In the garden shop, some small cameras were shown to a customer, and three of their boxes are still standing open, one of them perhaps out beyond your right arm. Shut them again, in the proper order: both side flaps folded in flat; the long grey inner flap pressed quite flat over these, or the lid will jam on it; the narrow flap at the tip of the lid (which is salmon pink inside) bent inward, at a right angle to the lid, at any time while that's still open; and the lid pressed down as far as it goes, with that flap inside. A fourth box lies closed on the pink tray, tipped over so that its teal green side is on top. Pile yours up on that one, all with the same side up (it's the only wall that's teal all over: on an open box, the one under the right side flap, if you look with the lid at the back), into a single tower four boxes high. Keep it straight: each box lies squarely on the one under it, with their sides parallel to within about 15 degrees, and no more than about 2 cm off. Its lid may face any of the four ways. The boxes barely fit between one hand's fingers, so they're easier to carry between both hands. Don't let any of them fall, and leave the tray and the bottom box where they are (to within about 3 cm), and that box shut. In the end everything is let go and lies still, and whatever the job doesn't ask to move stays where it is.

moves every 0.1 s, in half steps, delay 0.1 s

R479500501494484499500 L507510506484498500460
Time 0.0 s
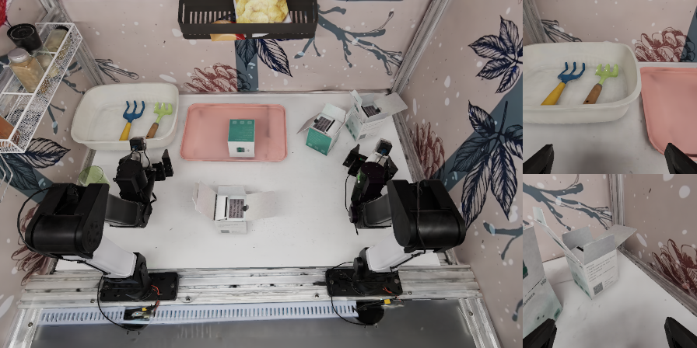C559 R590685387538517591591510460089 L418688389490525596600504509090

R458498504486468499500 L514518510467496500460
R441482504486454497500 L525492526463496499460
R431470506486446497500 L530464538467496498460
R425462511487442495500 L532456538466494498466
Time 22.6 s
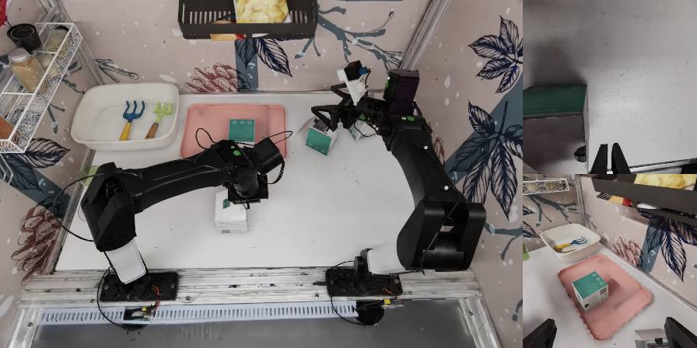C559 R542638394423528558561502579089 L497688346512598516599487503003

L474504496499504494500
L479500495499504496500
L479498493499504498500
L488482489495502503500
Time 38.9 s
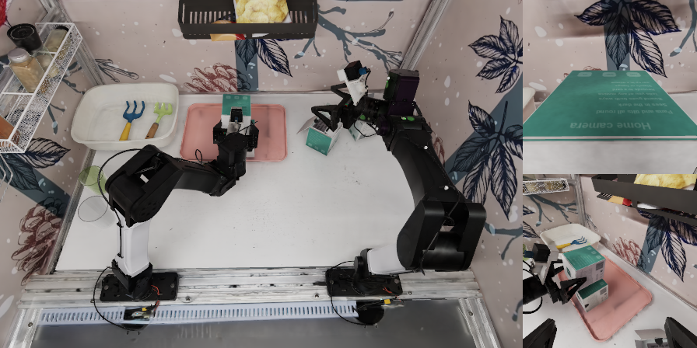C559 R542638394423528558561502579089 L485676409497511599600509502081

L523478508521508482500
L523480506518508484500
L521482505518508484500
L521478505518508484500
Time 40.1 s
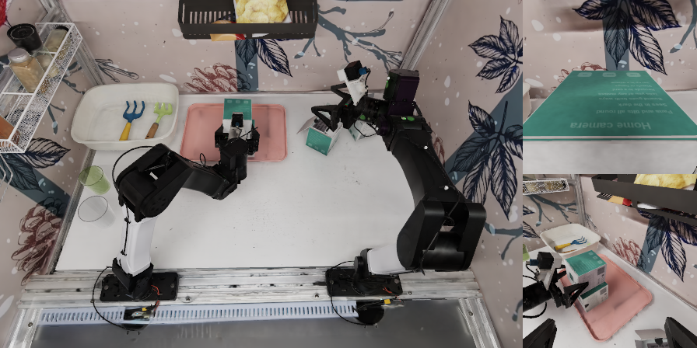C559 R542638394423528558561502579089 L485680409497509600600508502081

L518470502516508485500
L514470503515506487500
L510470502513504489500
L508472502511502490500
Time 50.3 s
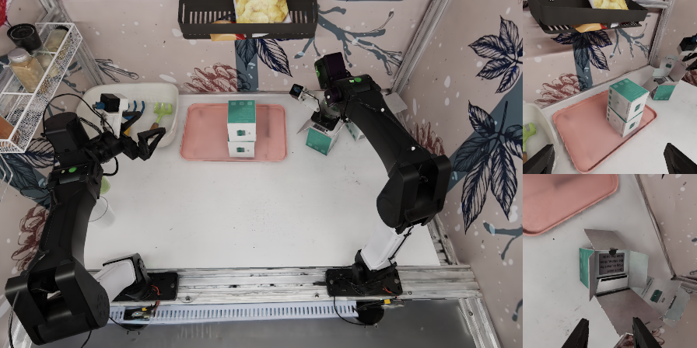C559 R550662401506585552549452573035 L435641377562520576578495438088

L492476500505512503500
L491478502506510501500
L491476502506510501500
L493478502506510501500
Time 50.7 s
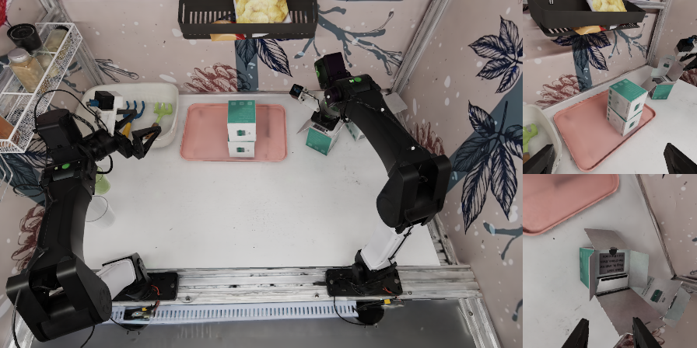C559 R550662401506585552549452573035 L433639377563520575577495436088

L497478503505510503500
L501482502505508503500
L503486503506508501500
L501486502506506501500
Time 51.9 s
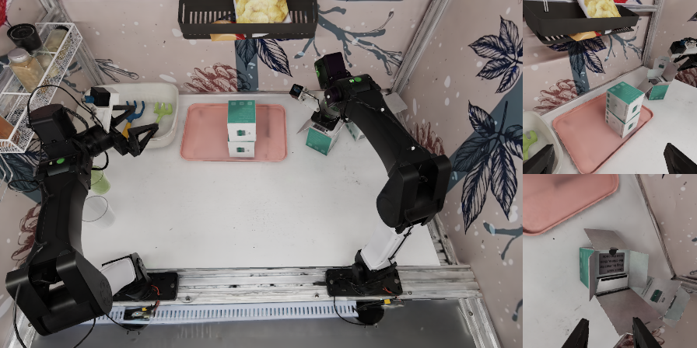C559 R550662401506585552549452573035 L433636377566519572574497433088

hold
hold
R495526513512502501500
R493554527522504501500
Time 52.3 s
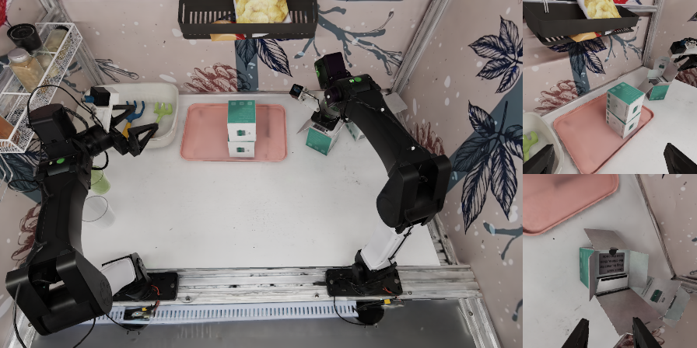C559 R550662402506585553549451572035 L433636377566519573574498433088

R494554523520504501500
R496548518518502500500
R496532518518502500500
R499544506513502499500
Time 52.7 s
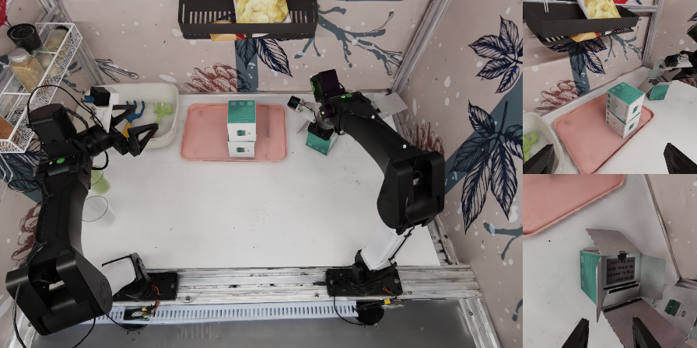C559 R550674403508583555548449571035 L433636377566519573574498433088

R500526502508502500500
R502520509506500499500
R505520514
R508534510500500498500
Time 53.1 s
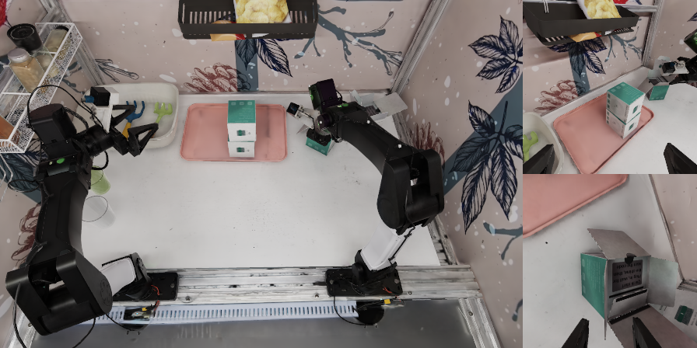C559 R550679404508582557548447569035 L433636377566519573574498433088

R507538504
R509538504
R512532503
R512532503
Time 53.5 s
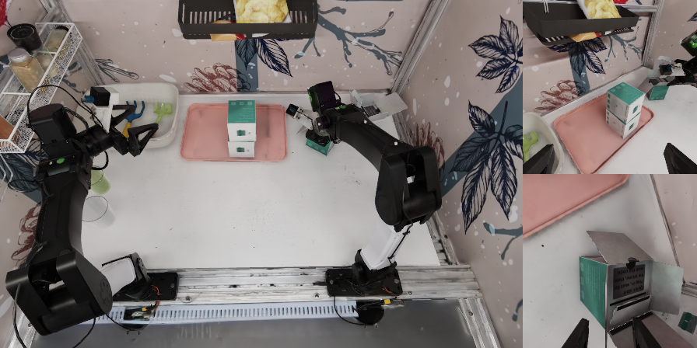C559 R550682406508582557548446570035 L433636377566519573574498433088

R512532503
R510534502
R509532504
R508530502
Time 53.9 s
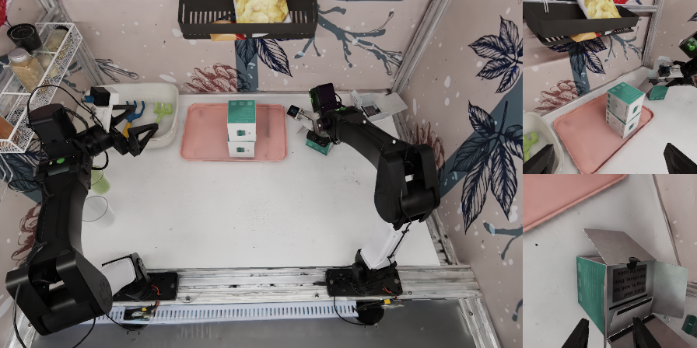C559 R551685407509581558548446569035 L433636377566519573574498433088

R506524499
R505520495
R503518495
R504518493
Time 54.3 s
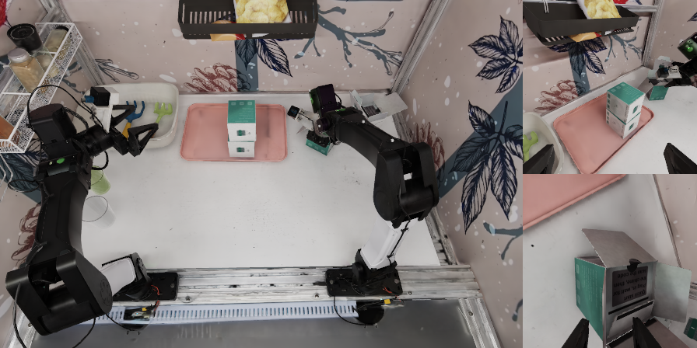C559 R552686408509581558548445569035 L433636377566519573574498433088

R504518493
R504516493
R503508497
hold
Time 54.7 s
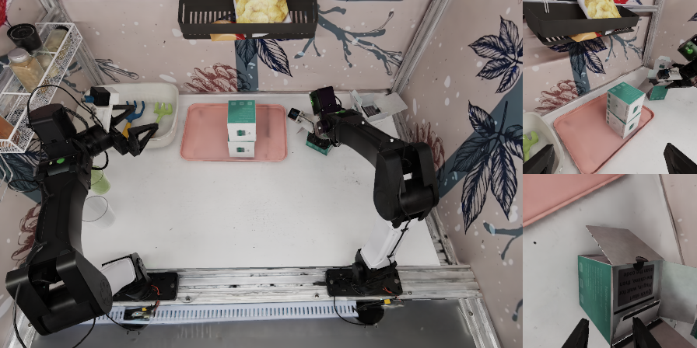C559 R552688407509582557548446570035 L433636377566519573574498433088

hold
hold
hold
hold
R500500500498502500465
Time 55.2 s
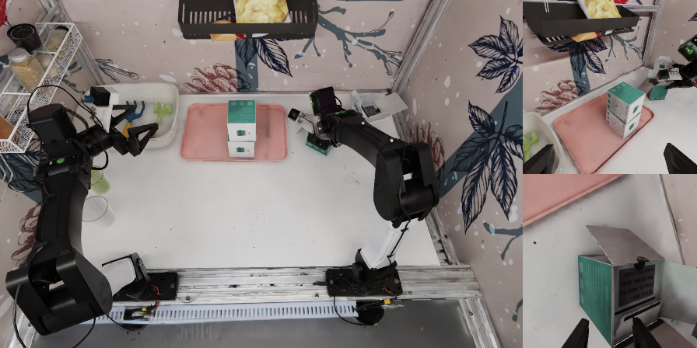C559 R552688407509582557548446570035 L433636377566519573574498433088

R500500500498502500465
R500500500498500500487
hold
hold
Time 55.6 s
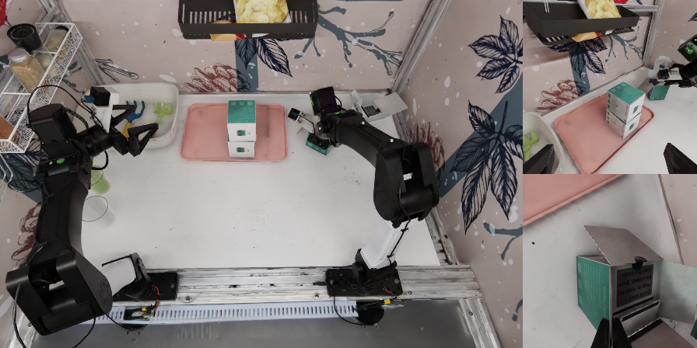C559 R552688407509581557548446569002 L433636377566519573574498433088

hold
hold
hold
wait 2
R502502467493510504499
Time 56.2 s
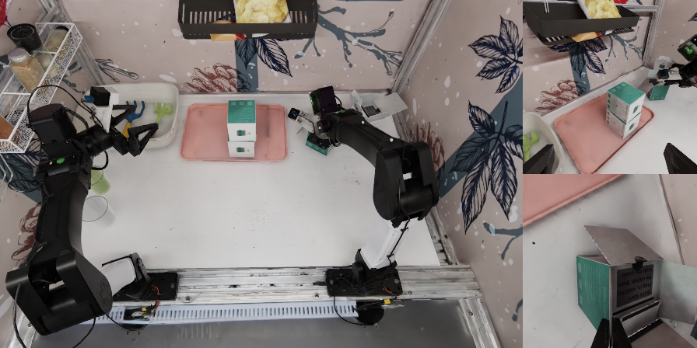C559 R552688407509582557548446570002 L433636377566519573574498433088

R503504437486520507499
R504504425484522508499
R503502402482528508499
R500500389481534510499
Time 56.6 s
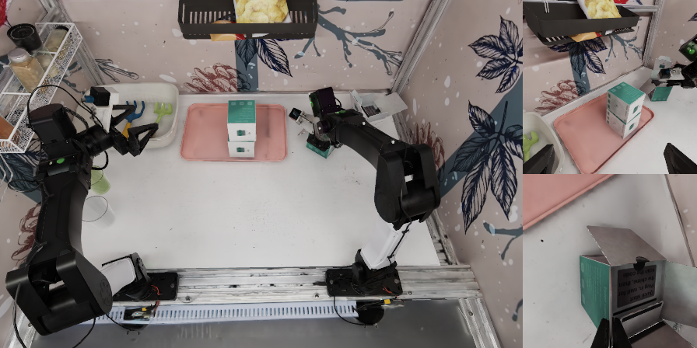C559 R552688403510584553555451568002 L433636377566519573574498433088

R501498410486528507499
R499498409486536509499
R497498411487542509499
R489494407489550510499
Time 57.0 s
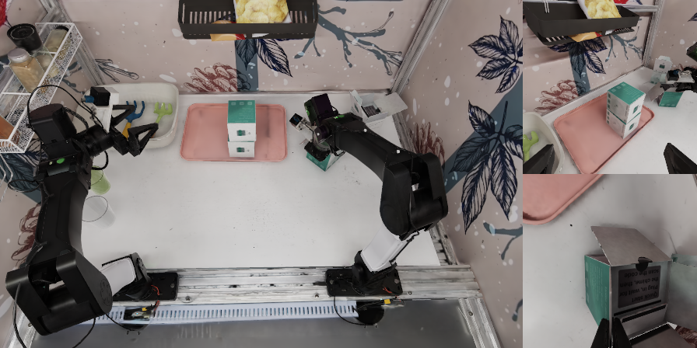C559 R550688391512588545566459563002 L433636377566519573574498433088

R487494408489554512499
R487492419491556512499
R488492429493558513499
R484490437493558513499
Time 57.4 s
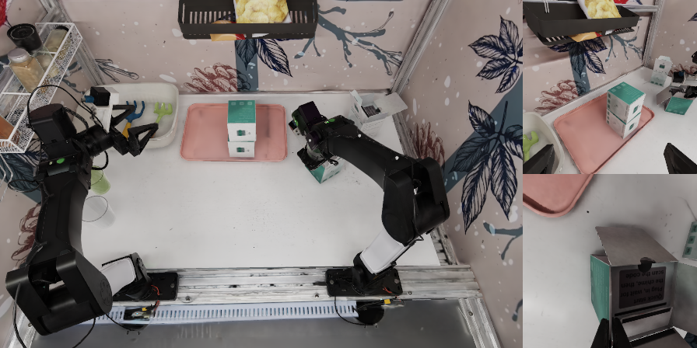C559 R546688381516591538581466548002 L433636377566519573574498433088

R481490444495556513499
R476488455497554514499
R477488466499554514499
R477488474501552513499
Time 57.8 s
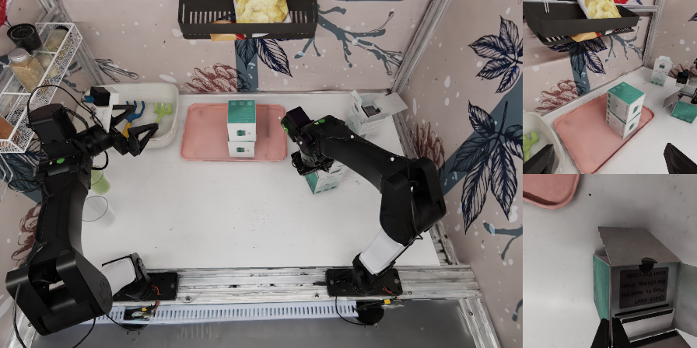C559 R542687373518594530593474527002 L433636377566519573574498433088

R476488478501552513499
R476488482503552513499
R475488484504552511499
R477488486505552512499
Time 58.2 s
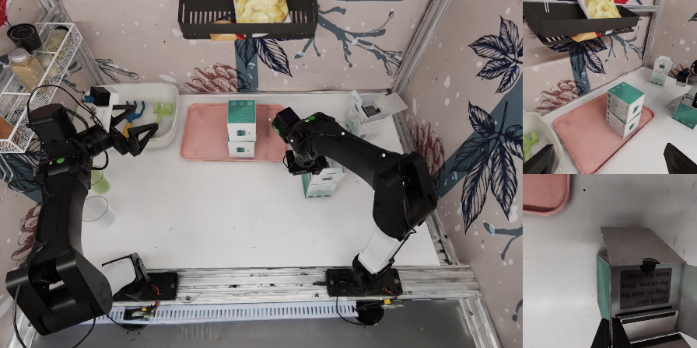C559 R537687371519595524598480504002 L433636377566519573574498433088

R477490486505552512499
R486490488504538509499
R488490491504536507499
R487492493504534507499
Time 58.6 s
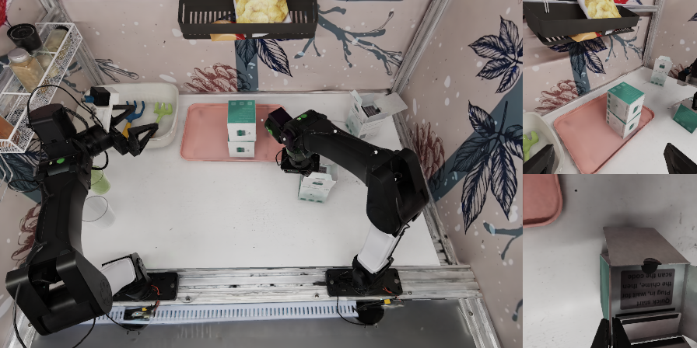C559 R534687370519596521597485482002 L433636377566519573574498433088

R485492494505532505499
R483492494504534507499
R481494495506536508499
R481494495506534508499
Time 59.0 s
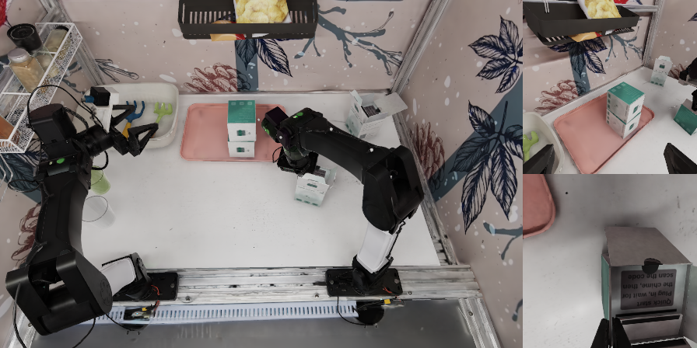C559 R532687369519596518593488466002 L433636377566519573574498433088

R484494496505522505499
R488494497505514503499
R490494498503506503499
R490494498
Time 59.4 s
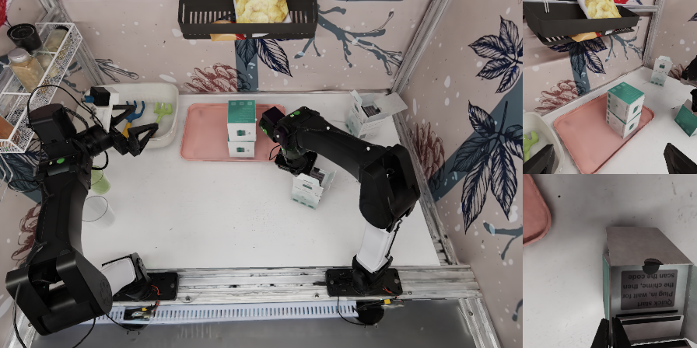C559 R531687369520597517589490456002 L433636377566519573574498433088

R490494500
R490494500
R492494500
R496494501
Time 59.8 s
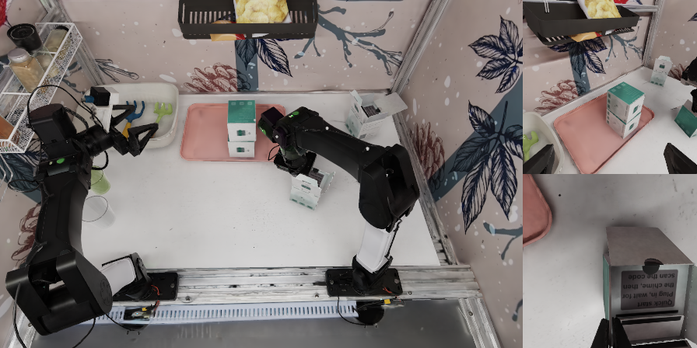C559 R530687369519597517589490455002 L433636377566519573574498433088

R499494504
R501496504
R501496504
R501496504
R501496504
R501496504
R501496502
R501496504
R501496504
R501496502
R501496502
R501496502
R501496502
R501496502
R501496502
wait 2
R500498502502500500533
R500498502502500500533
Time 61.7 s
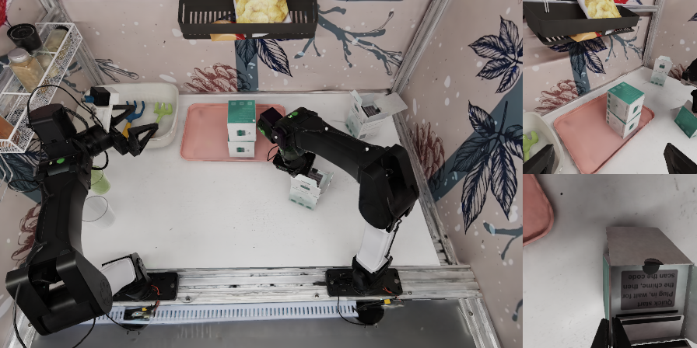C559 R530687368519597517589491455007 L433636377566519573574498433088

R502498500502500500521
R503502497
R503506495
R503508495
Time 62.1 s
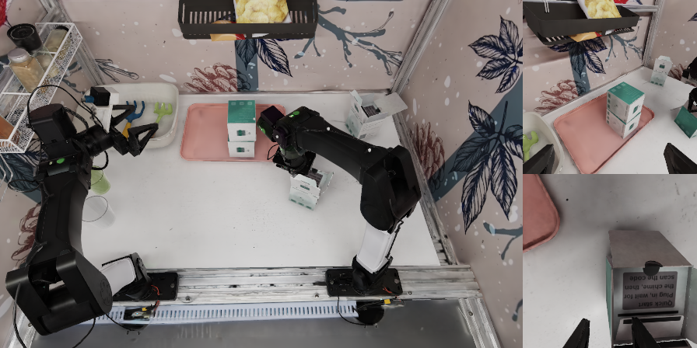C559 R529686369518596520589493455033 L433636377566519573574498433088

R503508495
R503508495
R506480485493498494500
R508452475490496491500
R503430480491482494500
R495424486494468499500
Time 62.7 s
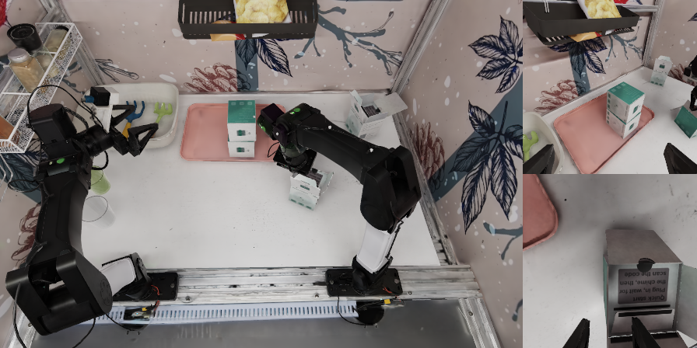C559 R530682369518596519589492455033 L433636377566519573574498433088

R501444486494454499500
R505458487494446501500
R508466485493442502500
R508472485493442502500
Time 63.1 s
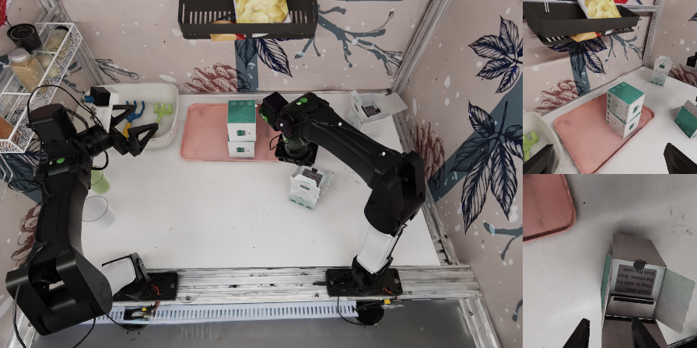C559 R529673368514596522596492474033 L433636377566519573574498433088

R512476484493442502500
R514482485491442504500
R514486485491440504500
R512488484493440504500
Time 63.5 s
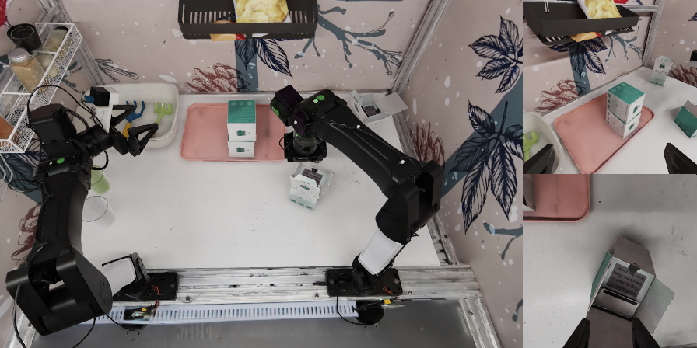C559 R532667367508597525600492500033 L433636377566519573574498433088

R510492482493440504500
R510492484492438506500
R512496486494440507500
R513500487494440507500
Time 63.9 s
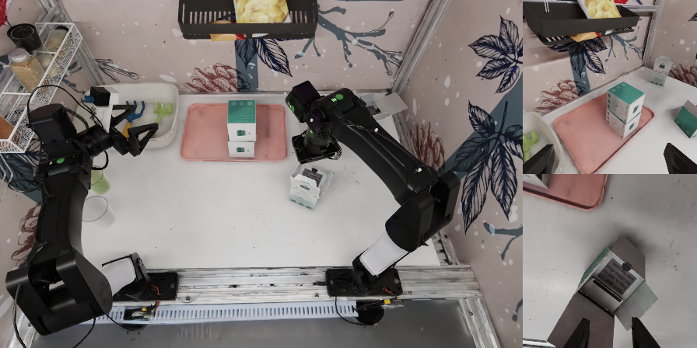C559 R537665365501597523596493527033 L433636377566519573574498433088

R512504484496442509500
R511506488496442509500
R509510488496442509500
R507512489498442510500
